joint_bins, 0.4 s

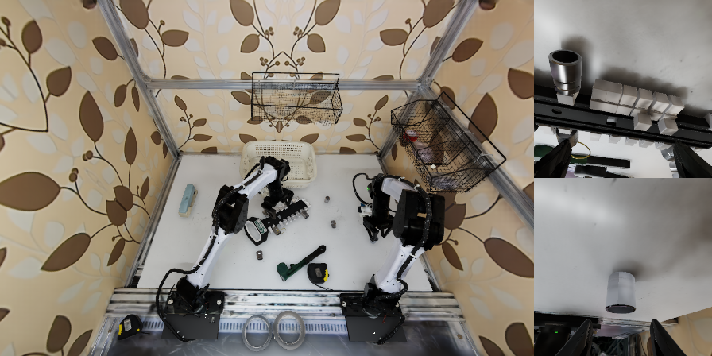R joints -12 112 75 -78 13 -26, 236 -388 52, -45 -13 -88, 31 -95 -2, 48. L joints -34 145 132 -85 18 -80, 355 -1 52, -25 -21 -95, 73 -68 -4, 89. Camera -137 43 890, 62 2 -78, 1 -100 -1

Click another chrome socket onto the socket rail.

128 129 128 129 128 130 130 127 130 124 135 128 127 248
